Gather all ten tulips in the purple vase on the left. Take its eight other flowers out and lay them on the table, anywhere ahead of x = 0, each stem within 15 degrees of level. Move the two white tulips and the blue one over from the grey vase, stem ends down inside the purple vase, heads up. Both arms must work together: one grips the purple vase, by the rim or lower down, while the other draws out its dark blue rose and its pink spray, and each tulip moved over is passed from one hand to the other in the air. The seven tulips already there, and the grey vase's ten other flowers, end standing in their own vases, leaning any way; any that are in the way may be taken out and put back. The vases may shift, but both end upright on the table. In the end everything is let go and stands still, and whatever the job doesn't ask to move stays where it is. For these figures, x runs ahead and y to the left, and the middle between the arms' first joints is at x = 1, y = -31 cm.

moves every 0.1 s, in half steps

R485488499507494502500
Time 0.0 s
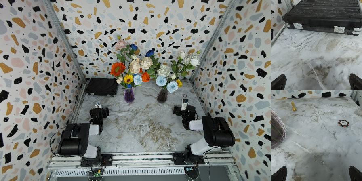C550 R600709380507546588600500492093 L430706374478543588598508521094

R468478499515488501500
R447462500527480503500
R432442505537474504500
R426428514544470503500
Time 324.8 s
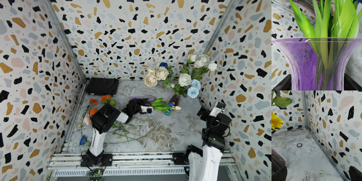C550 R624658344545526585588499453093 L530696381581519556518582446072

L443490514499512492490
L443488514497510491490
L443486514496510489490
L443484514493508486490
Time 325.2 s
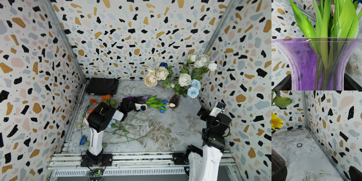C550 R624658344545526585588499453093 L519695386581517556521581446072

L445482511492508484490
L449478512490504478490
L453476512489502476490
L460474514488500472490
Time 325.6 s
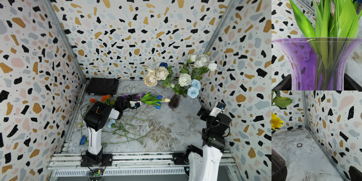C550 R624658344545526585588499453093 L510693391580512559530577444072

L465474515488498472490
L469476515487496471490
L472478516487494471490
L474482516487492471490
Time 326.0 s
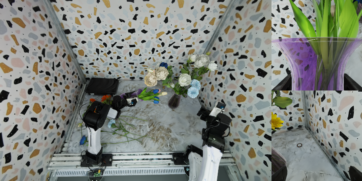C550 R624658344545526585588499453093 L505688394578504562542571443072

L473488518487490471490
L471494521489488470490
L468500524489486470490
L468508524489486470490
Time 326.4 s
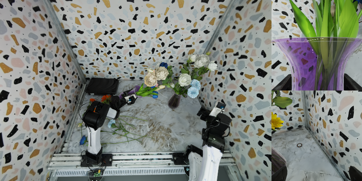C550 R624658344545526585588499453093 L502682396574494567554563445072

L466516525487486471490
L468520524485484471490
L468518522485482471490
L468516524488482472490
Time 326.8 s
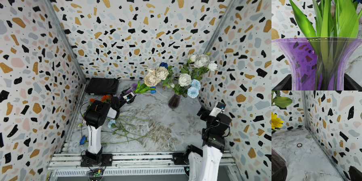C550 R624658344545526585588499453093 L498681399567489573566554448072

L468516524488480472490
L469514526490480472490
L469506526492480471490
L471498525496480470490
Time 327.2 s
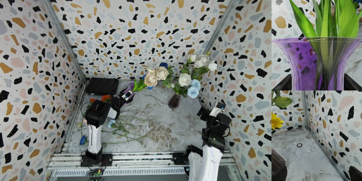C550 R624658344545526585588499453093 L494683403558489581576543451072

L471494525497480467490
L472494527497480467490
L472496529497482467490
L472498529497482467490
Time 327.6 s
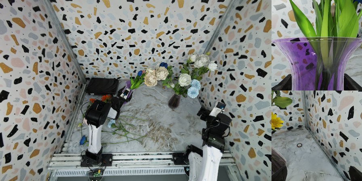C550 R624658344545526585588499453093 L489682406547487587585533459072

L474498528497482467490
L473500525497482467490
L474502522499482467490
L474504522500482466490
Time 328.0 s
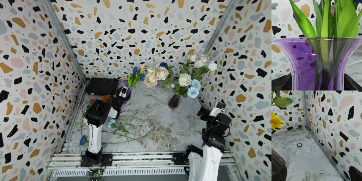C550 R624658344545526585588499453093 L485681409536486592592522468072

L475504520501484468490
L482506515503488471490
L483506511503490473490
L484508510506492475490
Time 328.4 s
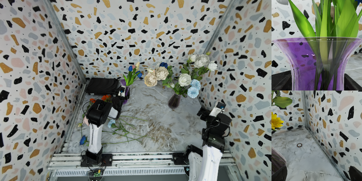C550 R624658344545526585588499453093 L482681411527485595596513475072

L486508509506492475490
L486510507506492475490
L485510505506492475490
L491510505507496478490
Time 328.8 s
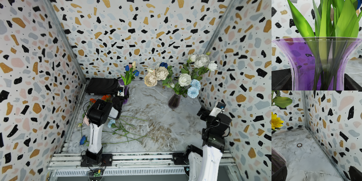C550 R624658344545526585588499453093 L479681412520484597598506481072

L497510503507498483490
L501510502507502485490
L503510501508504487490
L504510501509504488490
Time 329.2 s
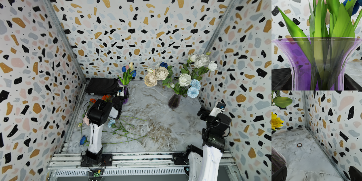C550 R624658344545526585588499453093 L478681412517483597599504483072

L504510501509504488490
L504510499507504491490
L503510497504504494490
L502508495
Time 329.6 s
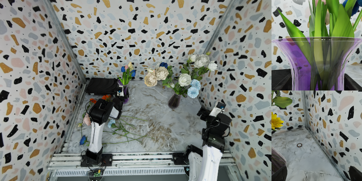C550 R624658344545526585588499453093 L478681413517479596599500483072

L502508495
L503508497
L503508497
L503508497
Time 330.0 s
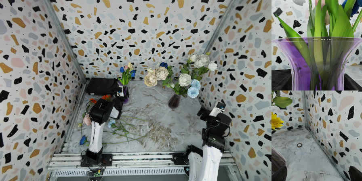C550 R624658344545526585588499453093 L478681413517478596598500483072

L503508497
L503506497
L501506497
L501508497
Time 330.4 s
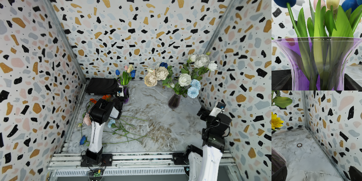C550 R624658344545526585588499453093 L479681413518478596598500482072

L499508498
L499508498
L499506498
L500506500
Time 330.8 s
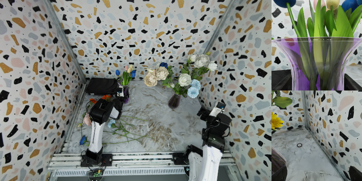C550 R624658344545526585588499453093 L479681412518478596598500481072

L498506501
L499506503
L499506503
L498510501496498501508
L498514501
L499516496494498502500
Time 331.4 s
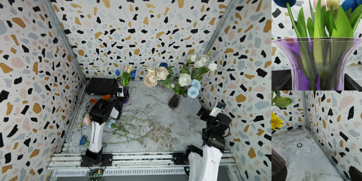C550 R624658344545526585588499453093 L479681412518477596598500481072

L498520494494498502500
L497520491492498501500
L497520491490498501500
L496520489488498502500
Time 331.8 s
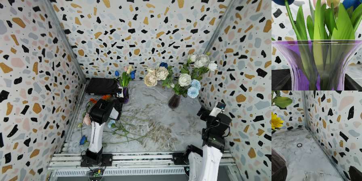C550 R624658344545526585588499453093 L478681410518477596598499481072

L497520486487498505500
L496522484487496505500
L496520484487496505500
L497518491489496504500
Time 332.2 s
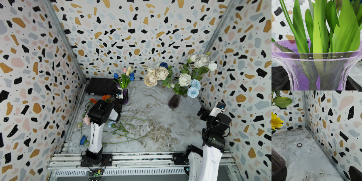C550 R624658344545526585588499453093 L478682408518480596598499481072

L499516496491498503500
L501514502491498503500
L499514503491498503500
L501514502491498503500
L501514502491498503500
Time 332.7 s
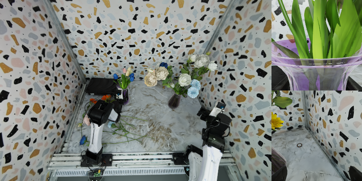C550 R624658344545526585588499453093 L478682407518480596598499481072

L499514504491498503500
L499514504491498503500
L502514506491498503500
L500514506491498503500
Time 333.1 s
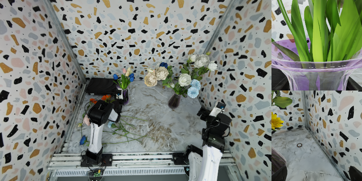C550 R624658344545526585588499453093 L478682407518481597598499482072

L500514506492498503500
L500514506492500503500
L499514504494500502500
L501514504494500502500
